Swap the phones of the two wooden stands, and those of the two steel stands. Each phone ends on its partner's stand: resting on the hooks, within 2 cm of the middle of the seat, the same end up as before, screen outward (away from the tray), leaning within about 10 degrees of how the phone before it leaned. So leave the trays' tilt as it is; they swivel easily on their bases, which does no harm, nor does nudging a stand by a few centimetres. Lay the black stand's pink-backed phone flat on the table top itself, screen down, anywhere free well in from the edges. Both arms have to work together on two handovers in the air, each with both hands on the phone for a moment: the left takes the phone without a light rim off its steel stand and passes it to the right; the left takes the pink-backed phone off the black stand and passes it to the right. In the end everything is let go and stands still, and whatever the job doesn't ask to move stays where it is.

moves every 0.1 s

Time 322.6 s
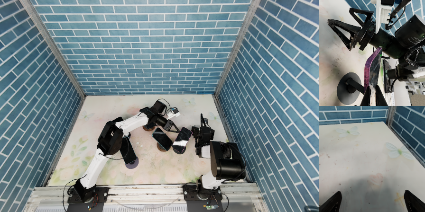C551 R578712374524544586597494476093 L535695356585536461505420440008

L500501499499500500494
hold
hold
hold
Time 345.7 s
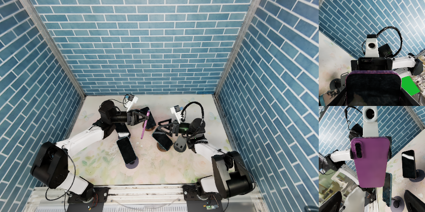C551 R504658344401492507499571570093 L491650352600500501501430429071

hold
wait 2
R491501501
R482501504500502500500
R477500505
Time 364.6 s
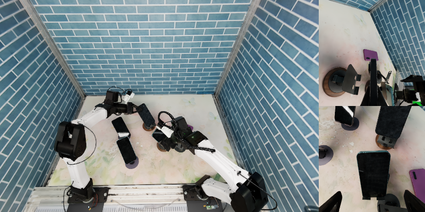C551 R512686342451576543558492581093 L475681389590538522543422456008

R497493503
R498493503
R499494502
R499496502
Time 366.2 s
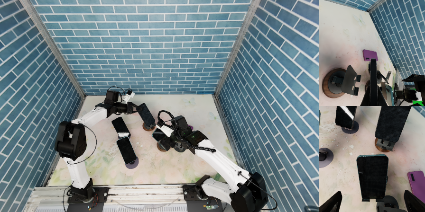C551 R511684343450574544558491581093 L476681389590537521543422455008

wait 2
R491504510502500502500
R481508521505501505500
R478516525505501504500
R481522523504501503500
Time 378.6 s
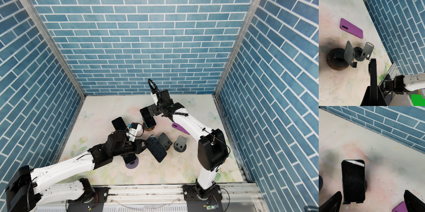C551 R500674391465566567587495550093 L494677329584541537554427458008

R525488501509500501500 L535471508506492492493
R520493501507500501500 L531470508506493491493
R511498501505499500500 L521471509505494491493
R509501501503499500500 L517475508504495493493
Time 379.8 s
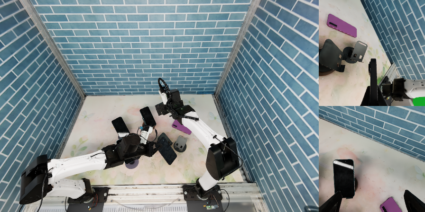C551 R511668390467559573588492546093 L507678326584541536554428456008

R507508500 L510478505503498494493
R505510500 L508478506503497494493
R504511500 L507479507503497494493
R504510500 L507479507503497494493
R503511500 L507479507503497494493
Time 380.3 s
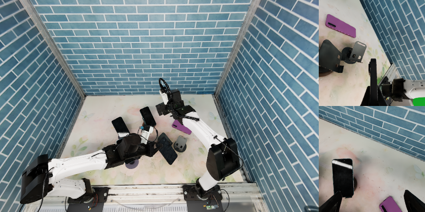C551 R512669389467560573588492546093 L508677326584541537554428456008

R502508501 L507481506503497495493
R501503502 L505486504502498496493
R499499502 L503493502
R499499502
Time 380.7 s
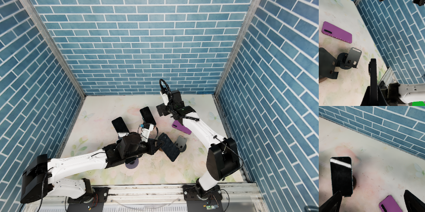C551 R512670389468561573588492546093 L509672327585536539552427455008

hold
hold
hold
hold
L498490510504495495493
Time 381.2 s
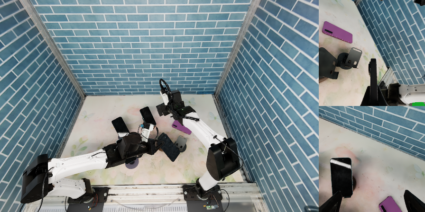C551 R512670390467560573588492546093 L509673328584536540552427456008

L496480520509490490493
L493480534514487487493
L490487544517486486493
L489500536513489491493
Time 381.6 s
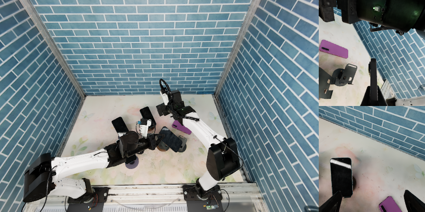C551 R512670390467560573588492546093 L510666336584520551547426452008

L486517533507495499493
L487524528502502505493
L487530527499506508493
L487538523494512511493
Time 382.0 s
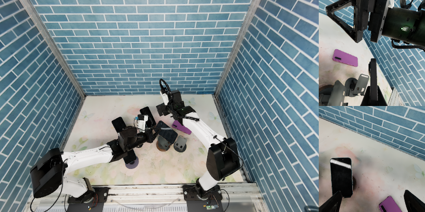C551 R512670390467560573588492546093 L505672348581521555551428453008

L489538518491518513493
L489532515493517510493
L490528512495514507493
L494530504496508504493
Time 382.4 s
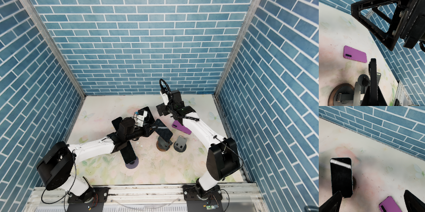C551 R512670390467560573588492546093 L501681356583530546552428453008

L497530501496503503493
L501527497497502502493
L501524494
L500520493
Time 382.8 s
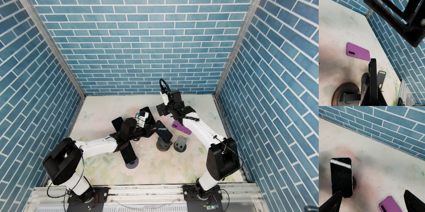C551 R512670390467560573588492546093 L502686357584532545552428454008

L498522491497501502493
L498521490497501502493
L498522489497501503493
L497523490497501503493
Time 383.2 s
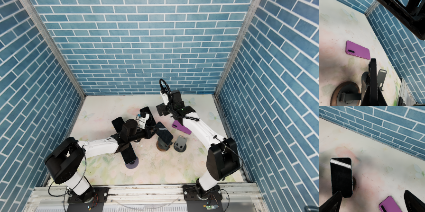C551 R512670390467560573588492546093 L503688356584532544552428453008

L497523490496501504493
L496523490496502504493
L496523490496502504493
L496523490496502504493
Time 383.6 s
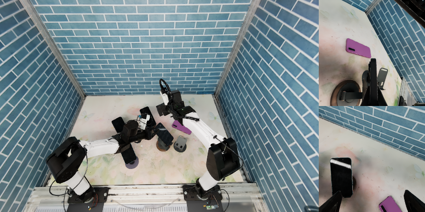C551 R512670390467560573588492546093 L504690356584533544552428454008

L495521491497501504493
L495519491497501503493
L495517492497501503493
L495516492497501503493
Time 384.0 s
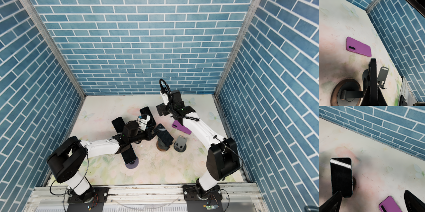C551 R512670390467560573588492546093 L504691355584533543552428454008

L494516493497501503493
L495514494498501503493
L497509496
L499504498
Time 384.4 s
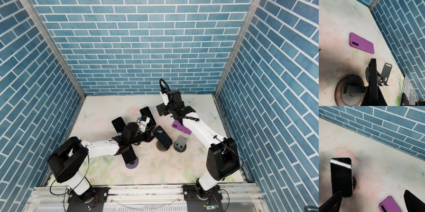C551 R512670390467560573588492546093 L502694354583536542554428456008

L500502499
L500502499
L500502499
L500502499
L500502499
hold
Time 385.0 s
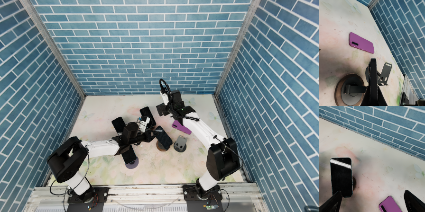C551 R512670390467560573588492546093 L503694353583536542554429455008

hold
hold
hold
L499501500499500500531
L499501500499500500531
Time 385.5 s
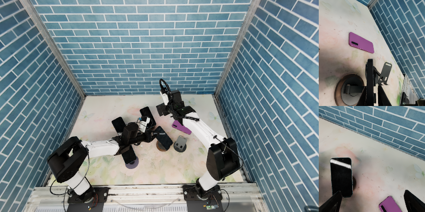C551 R512670390467560573588492546093 L503694353584536542553429454027

L499501500499500500522
L499502500
L499503499
L499503500
L485508495497498504500
L471512490496497507500
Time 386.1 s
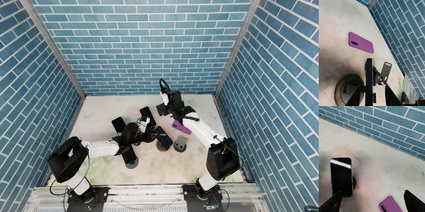C551 R512670390467560573588492546093 L502696352583537541554429455037

L472511489496498507500
L469498496494493508500
L467490501491489510500
L471487507488484514540
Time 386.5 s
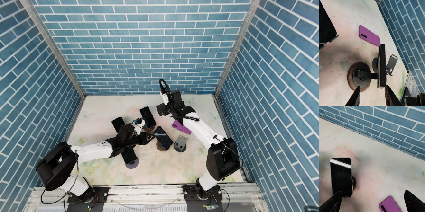C551 R512670390467560573588492546093 L493696349578546542561431462047

L476485516487480516540
L483484524487478518535
L481487524486477519516
L476494523485476520508
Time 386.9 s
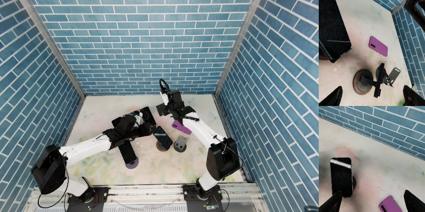C551 R512670390467560573588492546093 L491686358564558551574436480092

L472501521484476522500
L469504517483476523500
L467501515484477523500
L464497512485477522500
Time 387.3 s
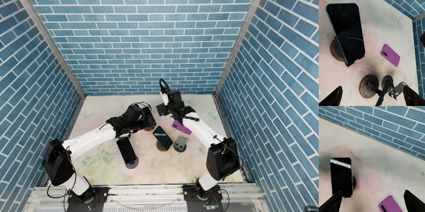C551 R512670390467560573588492546093 L487683365543573553585448502092

L461496509485477523500
L457495507485477524500
L453494506486477524500
L446493503486476525500
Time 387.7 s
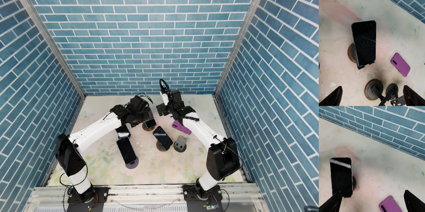C551 R512670390467560573588492546093 L482678371522583551590463522092

L441491501486476526500
L437489500488477526500
L433488498489477526500
L429492495492478525500
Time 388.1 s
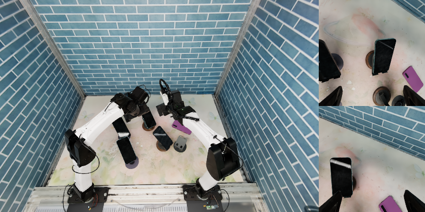C551 R512670390467560573588492546093 L471672375499588547589479541092

L428494495494479524500
L439498492495484520500
L444504493499486516500
L449509494502488514500
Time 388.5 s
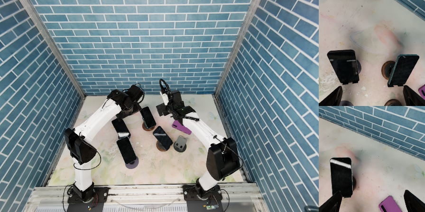C551 R512670390467560573588492546093 L457674375481589542584493553092

L453510493503489512500
L462501492504492508500
L471495491504494506500
L476495488502496506500
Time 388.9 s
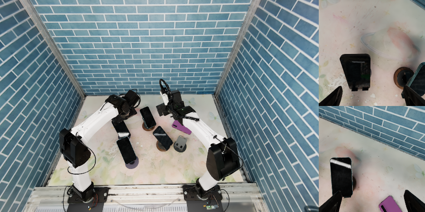C551 R512670390467560573588492546093 L450680374474588541582497557092

L478497487501497506500
L479498487500497506500
L479497488500497507500
L479495489500497506500
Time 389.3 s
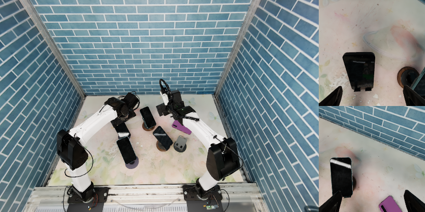C551 R512670390467560573588492546093 L448682372474588540582498557092

L479496489499497506500
L478496488499497507500
L480495489499497506500
L481493490499498506500
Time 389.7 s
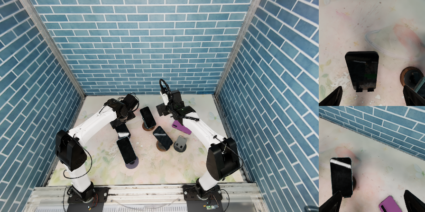C551 R512670390467560573588492546093 L447684371473588540582499557092

L482491491500498506500
L483491491500498506500
L483491491499498506500
L483491491499498506500
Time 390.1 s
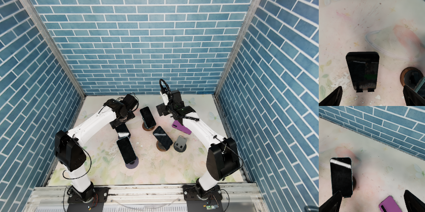C551 R512670390467560573588492546093 L447683371473587540582499557092

L484492491499498506500
L487495493499498505500
L492499495498499504500
L496502497498499502500
